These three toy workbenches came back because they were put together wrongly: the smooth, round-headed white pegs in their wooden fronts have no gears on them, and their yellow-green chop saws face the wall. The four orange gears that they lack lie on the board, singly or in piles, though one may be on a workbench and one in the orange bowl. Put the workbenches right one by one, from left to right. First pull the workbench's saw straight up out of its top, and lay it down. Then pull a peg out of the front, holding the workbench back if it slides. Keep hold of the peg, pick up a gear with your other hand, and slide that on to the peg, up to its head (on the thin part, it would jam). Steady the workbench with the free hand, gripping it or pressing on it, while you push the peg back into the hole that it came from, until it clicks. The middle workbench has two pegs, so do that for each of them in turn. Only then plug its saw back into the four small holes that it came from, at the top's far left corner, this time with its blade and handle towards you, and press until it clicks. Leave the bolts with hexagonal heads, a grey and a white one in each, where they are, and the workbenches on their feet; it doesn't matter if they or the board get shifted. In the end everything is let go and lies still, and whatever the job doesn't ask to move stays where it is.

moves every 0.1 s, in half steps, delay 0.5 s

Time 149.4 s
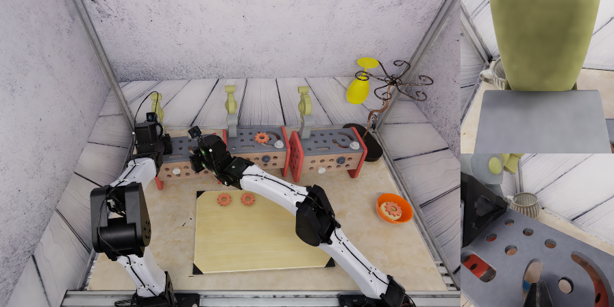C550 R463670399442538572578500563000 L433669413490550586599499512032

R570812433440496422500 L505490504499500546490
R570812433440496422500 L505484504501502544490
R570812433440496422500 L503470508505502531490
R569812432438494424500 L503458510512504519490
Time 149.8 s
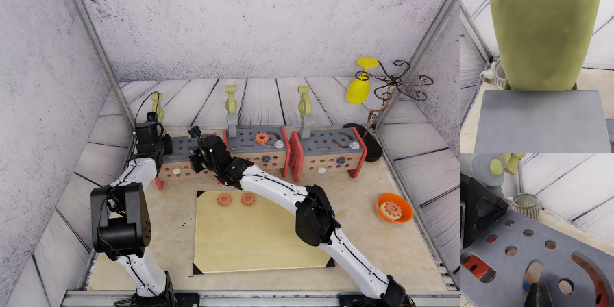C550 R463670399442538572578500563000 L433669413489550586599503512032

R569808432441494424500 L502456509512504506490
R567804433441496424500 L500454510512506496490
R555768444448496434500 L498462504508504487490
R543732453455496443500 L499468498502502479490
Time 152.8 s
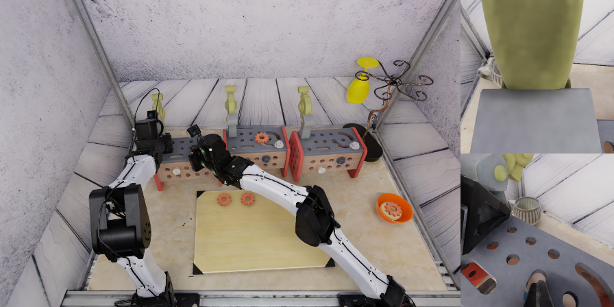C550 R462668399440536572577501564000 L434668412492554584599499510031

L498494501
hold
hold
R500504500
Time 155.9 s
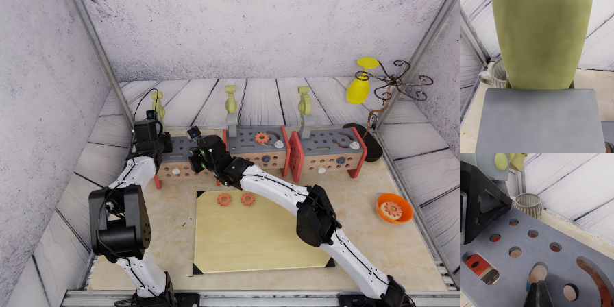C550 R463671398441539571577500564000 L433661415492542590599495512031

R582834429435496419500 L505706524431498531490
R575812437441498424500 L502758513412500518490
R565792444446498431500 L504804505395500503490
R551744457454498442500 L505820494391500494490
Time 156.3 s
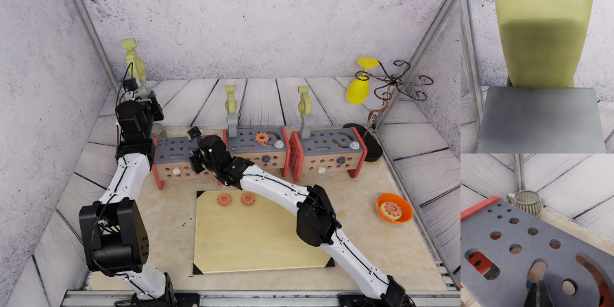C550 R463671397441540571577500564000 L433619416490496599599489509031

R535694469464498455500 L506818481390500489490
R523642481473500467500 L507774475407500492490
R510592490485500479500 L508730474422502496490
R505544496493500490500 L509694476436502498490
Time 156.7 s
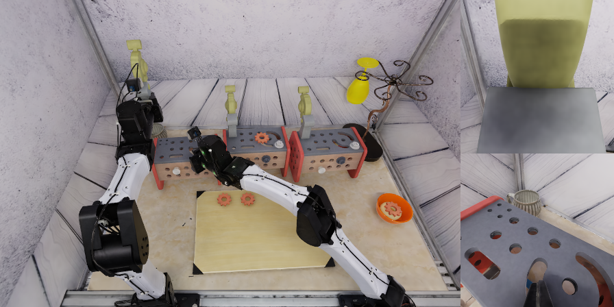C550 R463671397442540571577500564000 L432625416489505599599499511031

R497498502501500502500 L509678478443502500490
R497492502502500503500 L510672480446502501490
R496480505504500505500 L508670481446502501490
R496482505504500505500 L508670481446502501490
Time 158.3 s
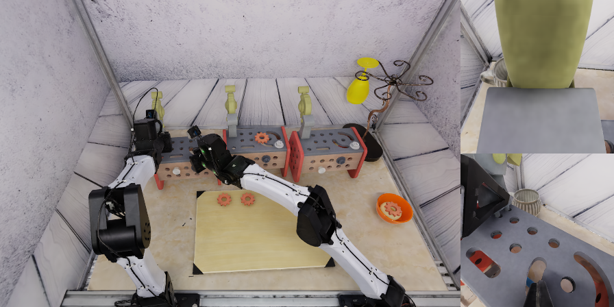C550 R463669397442541570577500564000 L433667413491552585599500511031

R500512500 L498490501
R502512499 L500490503
R503512500 L500490503
R502512499 L500492503
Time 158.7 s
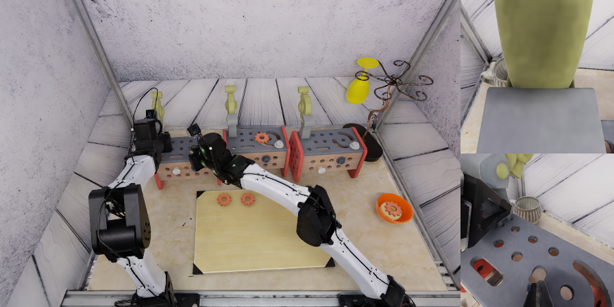C550 R463667398441537571577501564000 L433667413491552585599500511031

R502512499 L500494500
R502512499 L500496500
R502512499 L500496500
R502512499 L500496500
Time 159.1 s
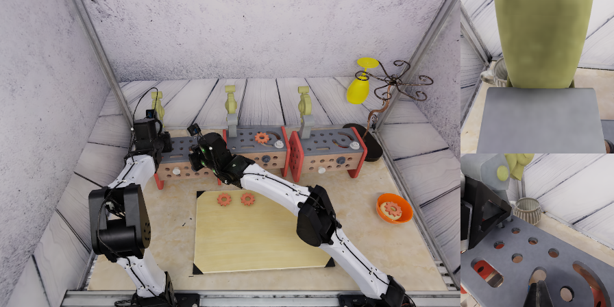C550 R463667398441537571577501564000 L433666413491552585599500511031

R502512499 L500496500
R500508500 L500496500
L500496500
L500496500
L500496500
L500496500
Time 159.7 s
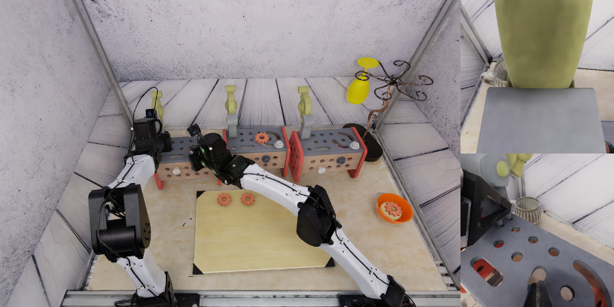C550 R463668398441538571577501564000 L433666413491552585599500511031

L500496500
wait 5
R500494500
R500494500
R500494500
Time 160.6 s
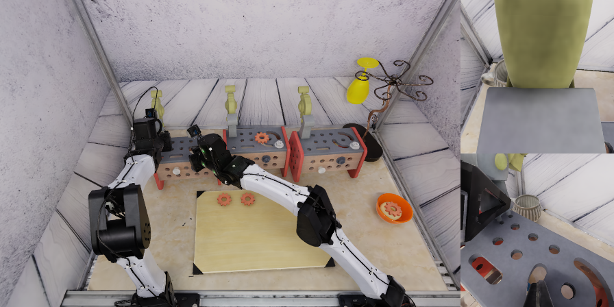C550 R463668398441538571577500564000 L433665413491551586599500511031

R500494500
R500494500 L500498497
L501494494
L501480482
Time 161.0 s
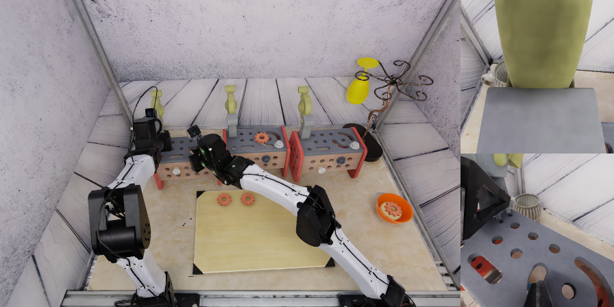C550 R463669398441538571577500564000 L433665413491551586599500511031

L503468468500502497490
L500464440498506501490
L498472420494510505490
L477496398490526520490
L457516388486538535490
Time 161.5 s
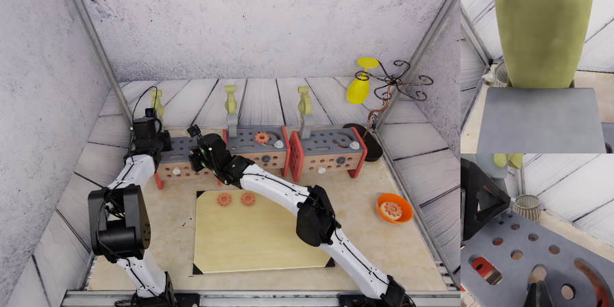C550 R463668398441538571577500564000 L433664413491550586599500511031

L442544391487556552490
L444558402490570564490
L459578421496582572490
L474592432503588578490
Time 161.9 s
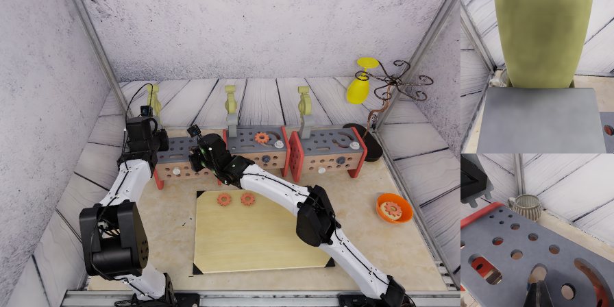C550 R463668398441538571577500564000 L433653403493545589600502507031

L500602433514592579490
L514602432524594582490
L532610439532590581490
L543610448540586580490
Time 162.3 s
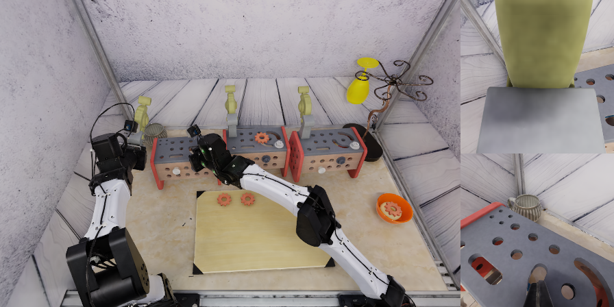C550 R463668398441538571577500564000 L419655388497546589596526490031

L547606483546580578490
L542596513552574576490
L532582543550562567490
L525576554547552557490
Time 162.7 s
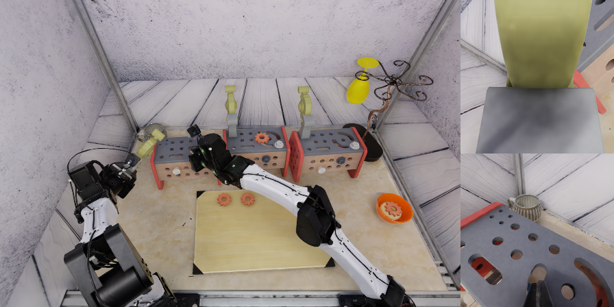C550 R463668398441538571577500564000 L414672374514544589565564458031

L524564542535538541490
L521556532526528525490
L515544516517518512490
L513542508510514503490
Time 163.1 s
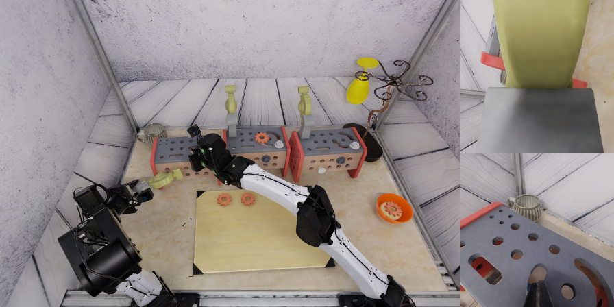C550 R463668398441538571577500564000 L417687372528536589527586456031

L517542500502512496490
L518540497497510492490
L516534495494508492490
L516532495493506490490
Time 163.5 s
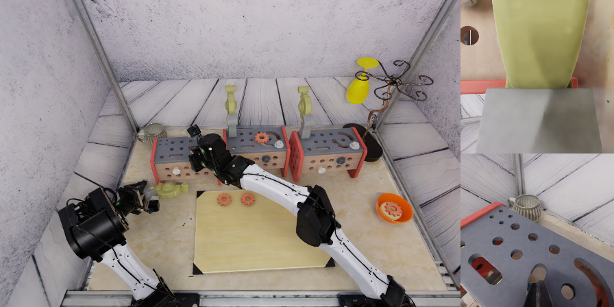C550 R463668398441538571577500564000 L418698379534528590499595470031

L515534494492506489490
L515534494490506487490
L517536492489506488490
L515536494488506487490
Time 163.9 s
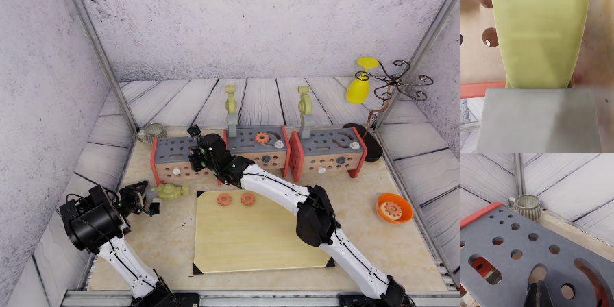C550 R463668398441538571577500564000 L418700380536525590495597475031

L514532492489506488490
L514524492492504489490
L512512493495504494490
L509506496
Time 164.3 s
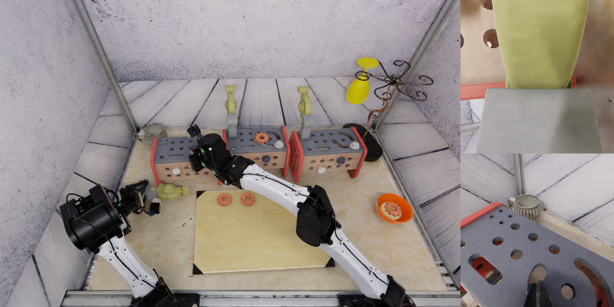C550 R463668398441538571577500564000 L418700380536525590495597476031

L506504495
L503502498
hold
hold
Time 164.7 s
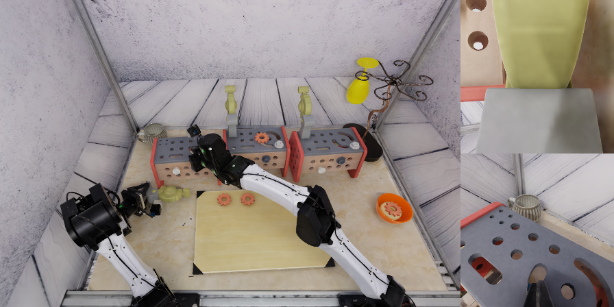C550 R463668398441538571577500564000 L419704380538527589498596472031

hold
L500502497499500498521
L500502497499500498521
L502502499499498498517
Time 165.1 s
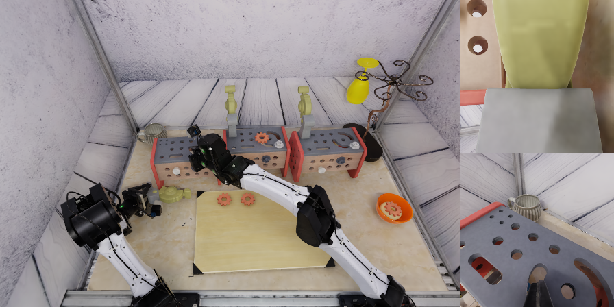C550 R463668398441538571577500564000 L420704379539527588498596472031

L499502498
hold
hold
hold
hold
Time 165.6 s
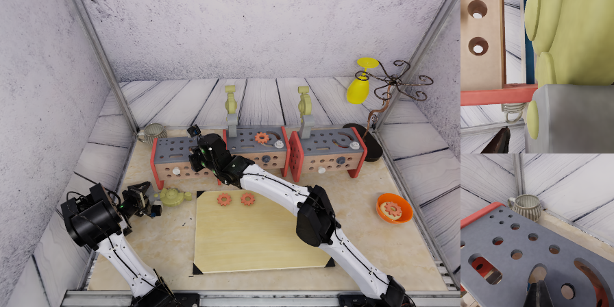C550 R463668398441538571577500564000 L420704379540527588499596472051

hold
hold
L497502502493494500500
L496502505487492502500
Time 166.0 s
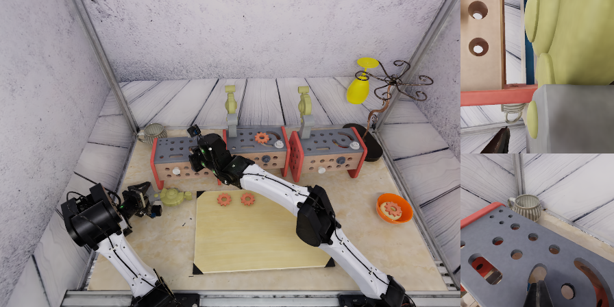C550 R463668398441538571577500564000 L420704379540526588499596472051

L494504509470480503500
L493504510454472502500
L490504510441464504500
L482502509435458506500
L474504495438460506500
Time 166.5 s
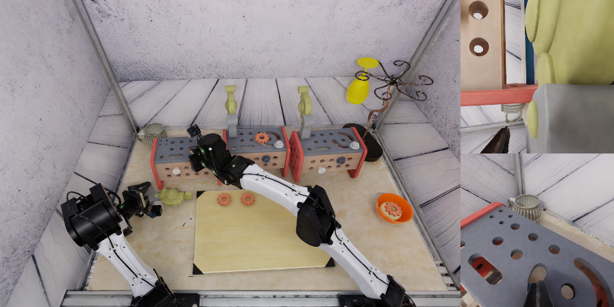C550 R463668398441538571577500564000 L420704379539527588500596471051

L472508479442462506500
L469504458456472505500
L466494448471480504500
L467466449484488505500
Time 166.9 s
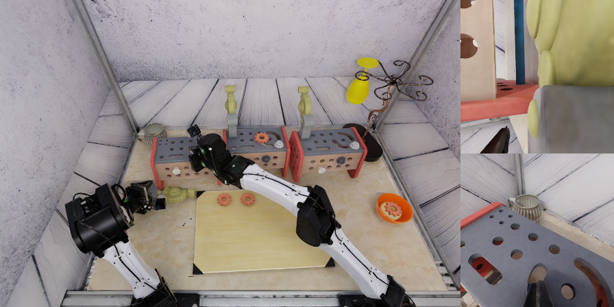C550 R463668398441538571577500564000 L421704382528548583503586449051

L469444455494494505500
L482420466498492501500
L496404478502488499500
L524406495505470486500
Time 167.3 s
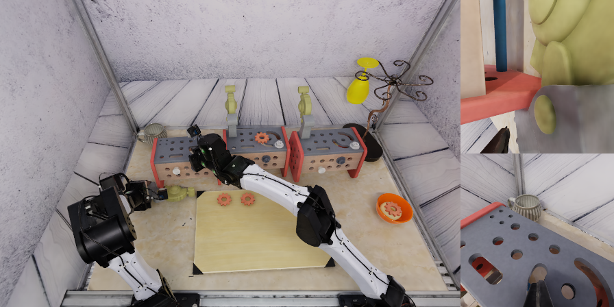C550 R463668398441538571577500564000 L419706379517566573510572432051

L540416503508452477500
L563442508515436459505
L572466506519424446505
L564470510531418435500
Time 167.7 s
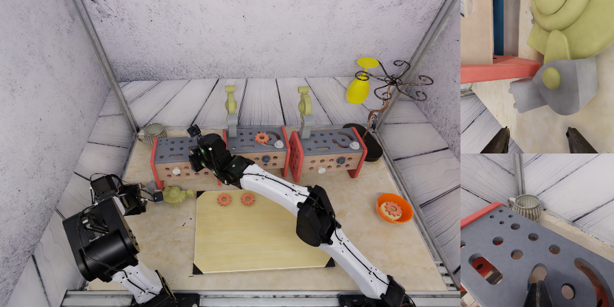C550 R463668398441538571577500564000 L417700372513570570515568429051

L556456518543414431500
L544436522554418425500
L539422523560422420500
L532412516564428415500
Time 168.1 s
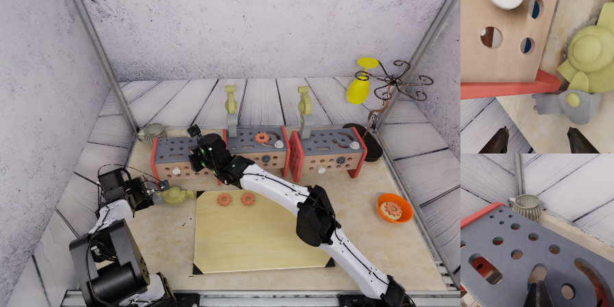C550 R463668398441538571577500564000 L426690371508567574536567435055

L531408512566434411500
L522412513562444416500
L514416519560452423500
L499424536551464442500
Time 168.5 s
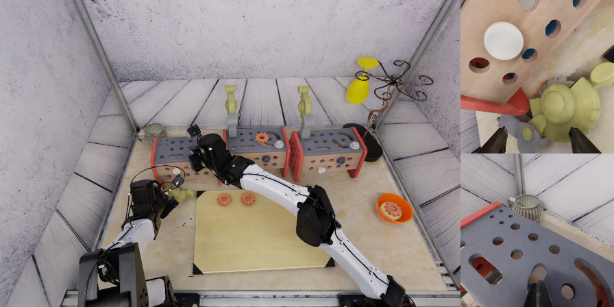C550 R463668398441538571577500564000 L441693369501559581575552460056

L491438549542474459500
L485448556531482477500
L485446561526488488500
L486436555526492495500
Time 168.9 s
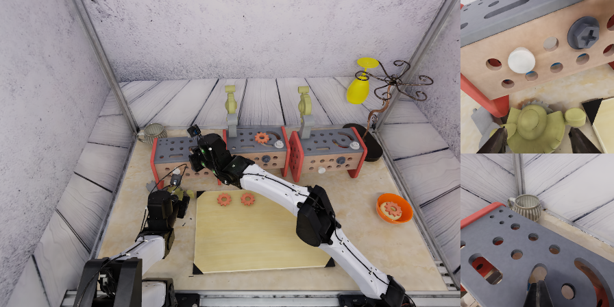C550 R463668398441538571577500564000 L450689368498542591597522492056

L489438546526494498500
L489448528521494502500
L488456521520494503500
L490454520518496504500
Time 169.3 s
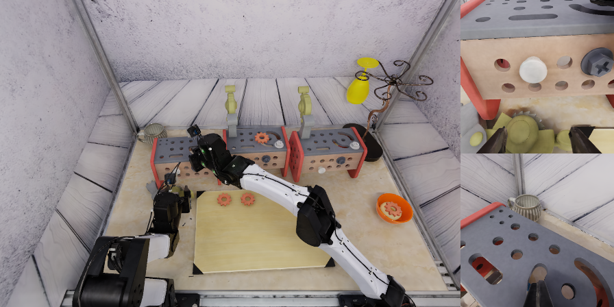C550 R463668398441538571577500564000 L451689372494535593600502506056

L489456518517496502500
L488458517515496504500
L489458518515496504500
L489462516514496505500
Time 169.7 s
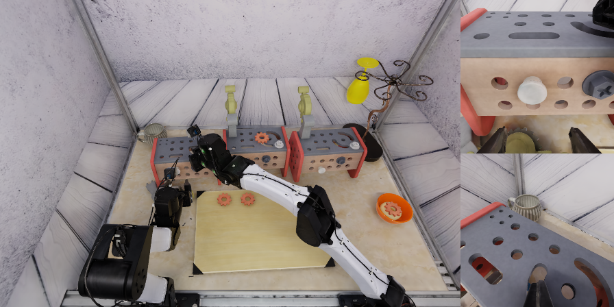C550 R463668398441538571577500564000 L451687377494532595600499506056

L493472510510496503500
L495486504505498504500
L497494500
hold
